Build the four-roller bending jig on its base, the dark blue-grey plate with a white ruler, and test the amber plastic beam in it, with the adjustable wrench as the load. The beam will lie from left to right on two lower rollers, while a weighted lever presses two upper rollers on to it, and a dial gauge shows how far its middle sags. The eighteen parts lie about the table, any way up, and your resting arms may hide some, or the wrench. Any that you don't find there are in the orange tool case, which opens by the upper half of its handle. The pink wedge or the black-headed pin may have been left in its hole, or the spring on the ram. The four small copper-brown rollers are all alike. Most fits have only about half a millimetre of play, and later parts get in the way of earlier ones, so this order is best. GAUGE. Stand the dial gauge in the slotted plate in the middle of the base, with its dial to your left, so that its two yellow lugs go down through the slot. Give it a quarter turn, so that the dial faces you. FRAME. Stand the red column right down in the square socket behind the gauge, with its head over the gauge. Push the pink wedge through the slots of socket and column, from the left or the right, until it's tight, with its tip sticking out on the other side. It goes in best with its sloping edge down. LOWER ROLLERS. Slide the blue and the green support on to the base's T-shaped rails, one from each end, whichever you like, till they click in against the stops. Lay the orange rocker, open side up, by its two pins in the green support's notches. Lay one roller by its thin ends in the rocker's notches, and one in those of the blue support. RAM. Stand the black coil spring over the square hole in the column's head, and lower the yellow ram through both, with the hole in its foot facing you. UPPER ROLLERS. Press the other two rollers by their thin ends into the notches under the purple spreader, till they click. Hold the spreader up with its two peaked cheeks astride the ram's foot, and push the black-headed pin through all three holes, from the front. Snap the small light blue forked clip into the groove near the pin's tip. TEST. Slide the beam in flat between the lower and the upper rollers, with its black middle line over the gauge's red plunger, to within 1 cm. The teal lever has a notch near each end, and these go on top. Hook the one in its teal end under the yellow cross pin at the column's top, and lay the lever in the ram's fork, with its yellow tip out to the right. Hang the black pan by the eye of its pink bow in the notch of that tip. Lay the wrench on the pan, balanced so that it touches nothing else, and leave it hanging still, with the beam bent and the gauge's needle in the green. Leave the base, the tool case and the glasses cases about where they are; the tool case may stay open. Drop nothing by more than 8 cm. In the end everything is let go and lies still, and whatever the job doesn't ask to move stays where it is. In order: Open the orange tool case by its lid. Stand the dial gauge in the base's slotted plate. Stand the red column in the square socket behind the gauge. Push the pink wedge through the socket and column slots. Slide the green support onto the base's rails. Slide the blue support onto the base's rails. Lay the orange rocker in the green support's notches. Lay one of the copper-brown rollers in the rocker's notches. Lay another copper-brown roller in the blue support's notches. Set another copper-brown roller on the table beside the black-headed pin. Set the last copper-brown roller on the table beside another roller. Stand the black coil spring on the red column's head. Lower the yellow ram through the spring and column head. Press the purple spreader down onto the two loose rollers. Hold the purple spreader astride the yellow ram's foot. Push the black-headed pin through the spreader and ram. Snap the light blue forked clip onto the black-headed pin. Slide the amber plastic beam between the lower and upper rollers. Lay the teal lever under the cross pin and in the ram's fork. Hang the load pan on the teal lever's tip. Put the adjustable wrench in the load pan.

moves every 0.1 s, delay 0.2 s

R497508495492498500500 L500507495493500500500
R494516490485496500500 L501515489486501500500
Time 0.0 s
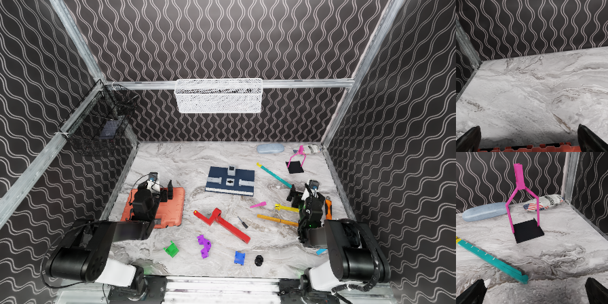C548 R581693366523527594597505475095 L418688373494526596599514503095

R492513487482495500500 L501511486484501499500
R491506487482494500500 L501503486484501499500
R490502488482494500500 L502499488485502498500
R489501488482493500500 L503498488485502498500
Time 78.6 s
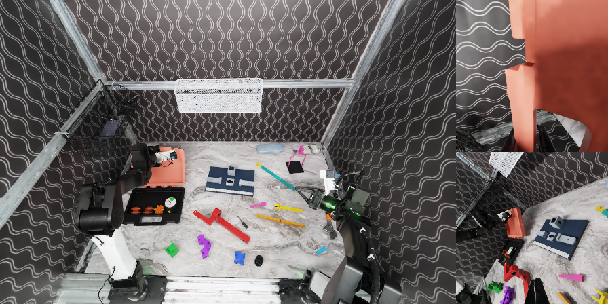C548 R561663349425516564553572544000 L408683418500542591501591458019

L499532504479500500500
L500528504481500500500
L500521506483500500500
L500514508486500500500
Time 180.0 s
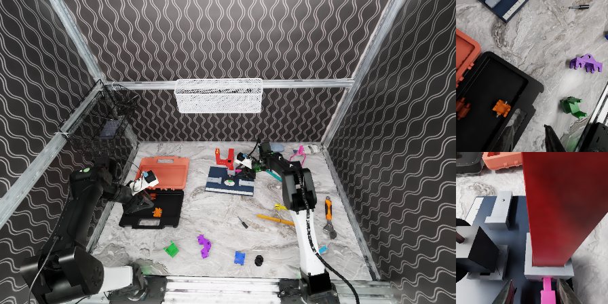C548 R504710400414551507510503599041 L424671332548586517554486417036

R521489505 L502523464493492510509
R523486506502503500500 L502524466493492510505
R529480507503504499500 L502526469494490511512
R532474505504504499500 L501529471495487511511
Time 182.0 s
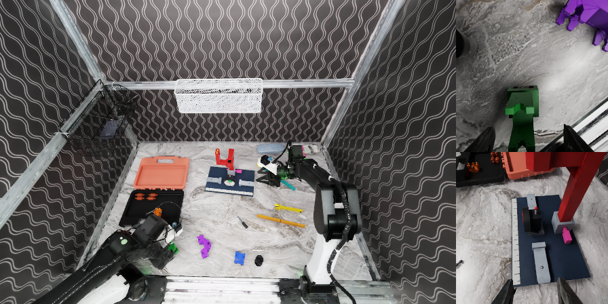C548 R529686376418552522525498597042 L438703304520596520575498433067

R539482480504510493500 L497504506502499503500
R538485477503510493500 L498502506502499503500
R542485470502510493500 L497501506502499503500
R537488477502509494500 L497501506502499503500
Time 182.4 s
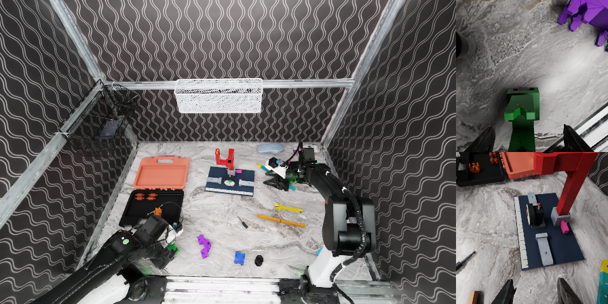C548 R536679369420553528530495595042 L438704304520596520575498433067

R536486477503509494500 L497501506503498503500
R535487473502509494500 L498501505502499503500
R537486469501509495500 L499500504
R537483470502510495500 L499501502
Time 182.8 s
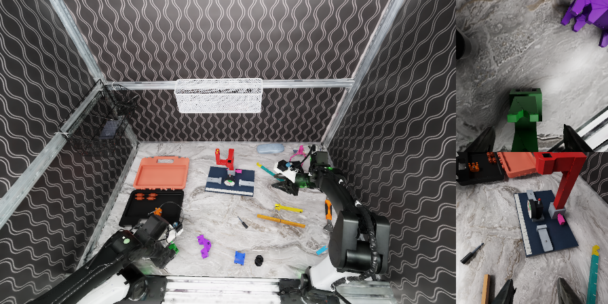C548 R543674362423554534536492593042 L437705305518596521575501434067

R533486472502509495500
R528491474501507496500
R523495479500506496500
R520496482500506496500
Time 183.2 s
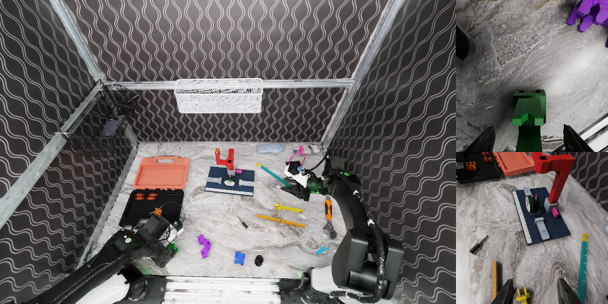C548 R552667355427555541542488590042 L437705305516596521575502434067

R518496485500505497500
R519495486501506497500
R518495487501506497500
R517494488502505497500
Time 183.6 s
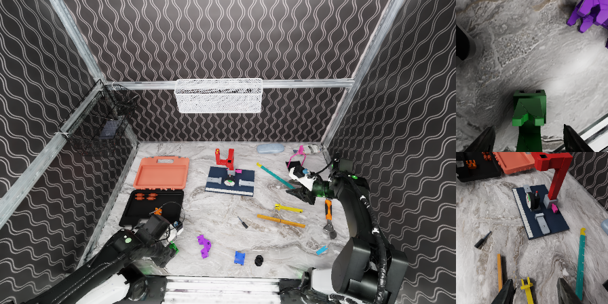C548 R554666352428556542544489589042 L437705305516596521575502434067

R514495490502505497500
R515495492502505497500
R516494493503506497500
R516494493503506497500
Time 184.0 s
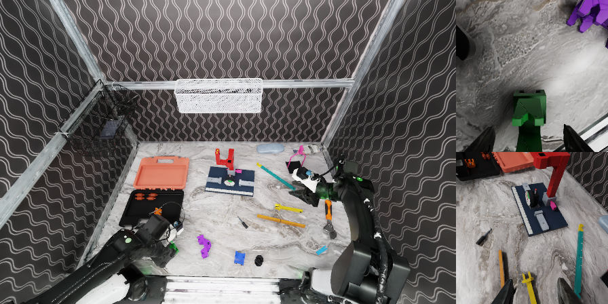C548 R556665350430556544545488588042 L437705305516596521575502434067

R514494494503505497500
R512496494502504497500
R511497495501504498500
R511497496501504498500
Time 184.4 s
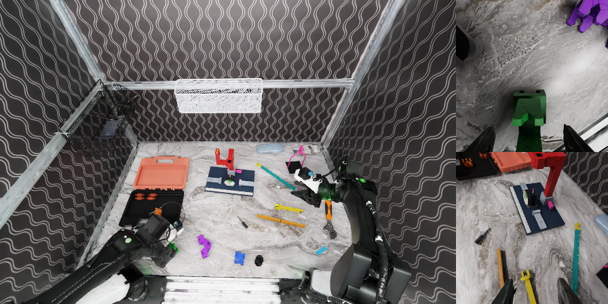C548 R557664349431556545546487588042 L437705305516596521575502434067

R512497496502504498500
R512497497502504497500
R509497497502503498500
R504498497
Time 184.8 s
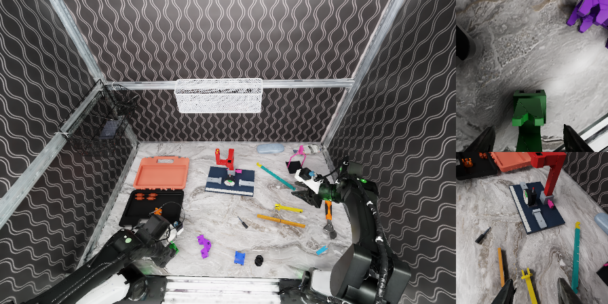C548 R559664349432556547548486587042 L437705305516596521575502434067

R502501498
R501502499
R501503500
R501503500
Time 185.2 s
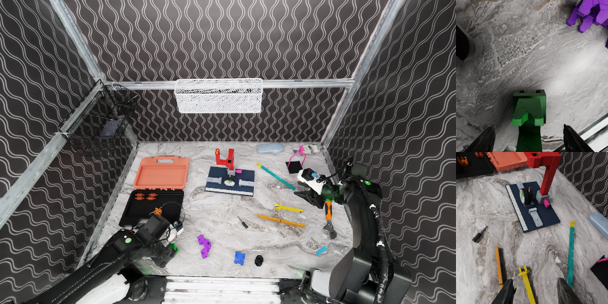C548 R560663348433556549549484586042 L437705305516596521575502434067

R501503500
R501503500
R501503500
R501503500
R500502500
R500502500
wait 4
L501502501500500499500
L502504502500500498500
L502507502
L503510502
L502512501
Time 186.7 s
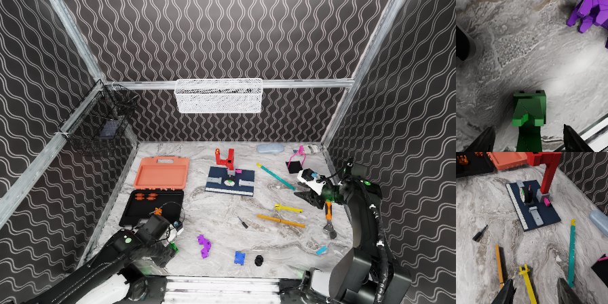C548 R560663348433556548549484586042 L437705306517596522575502434067

L502513501
L502513501
L502512501
L502512501
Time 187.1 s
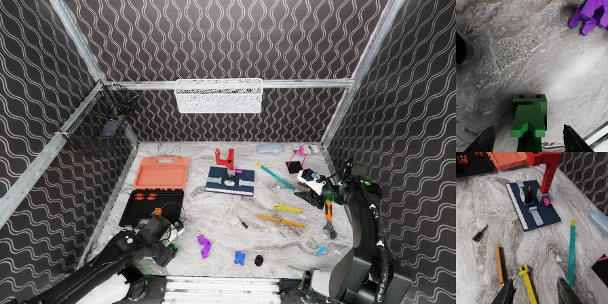C548 R560663348433556548549484586042 L438707306517596522575502434067

L502512501
L502512501
L502513500
L502513501
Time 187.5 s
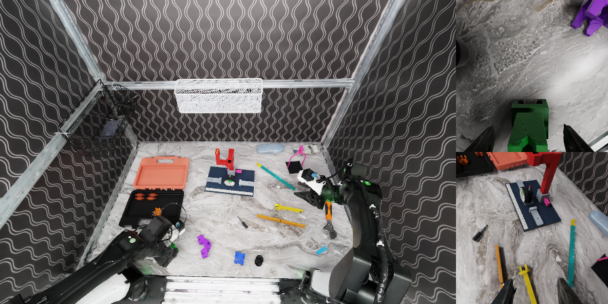C548 R560663348433556548549484586042 L438710306517596522575502434067

L502512501
L502512501
L502512501
L502512500
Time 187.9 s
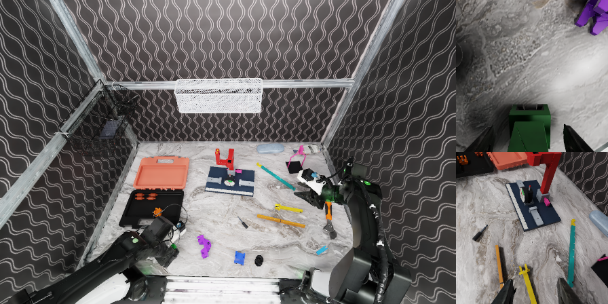C548 R560663348433556548549484586042 L438712307517596522575502434067

L501513499
L501513498
L500511498
L501508498
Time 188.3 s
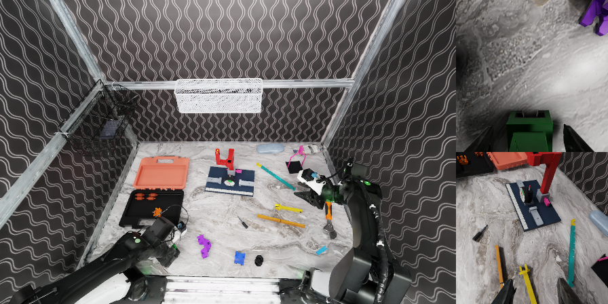C548 R560663348433556548549484586042 L438715307517596522575502434067

L501505499
L500505498
L499505498
L499505497
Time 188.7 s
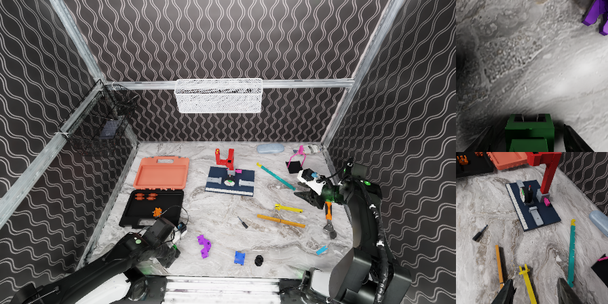C548 R560663348433556548549484586042 L439716307517596523575502434067

L500505497
L500503498
hold
hold
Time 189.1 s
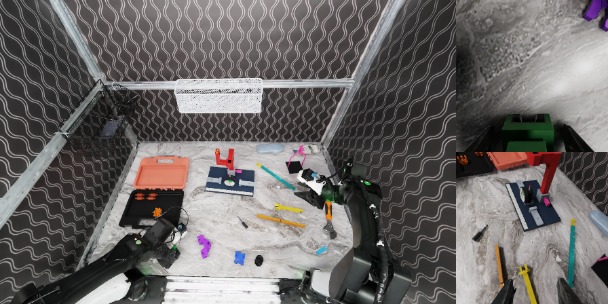C548 R560663348433556548549484586042 L439717307518596522575501434067

hold
hold
L499501499499500501460
L499501499499500500460
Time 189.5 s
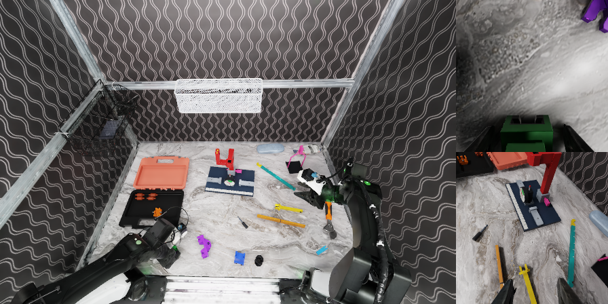C548 R560663348433556548549484586042 L439717307518596522575501434067

L499501499499500501460
L499501498498500500463
L499501498499500501463
L499501498499500501463
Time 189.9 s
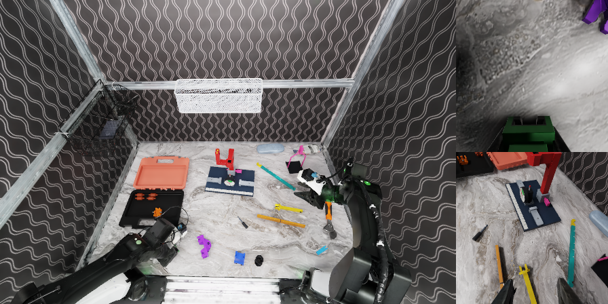C548 R560663348433556548549484586042 L439717307518596522575501434038

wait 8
L497497497498500501490
L496493494497501502490
L498482498497504502490
L500471503497508502490
L505461523500513500490
L510456540502519498490
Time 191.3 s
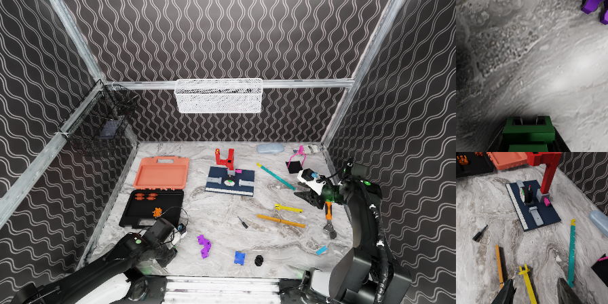C548 R560663348433556548549484586042 L438714306517597518574500433038

L510463545502521499490
L510470543502522499490
L510474540502522499490
L508478530503517498490
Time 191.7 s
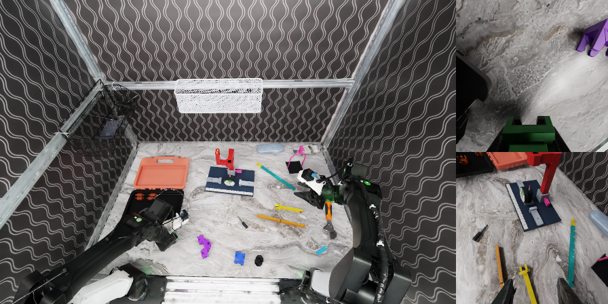C548 R560663348433556548549484586042 L440704319519597515564500423038

L509480532502517498490
L508482534502517498490
L509481542501517498490
L507483533502514498490
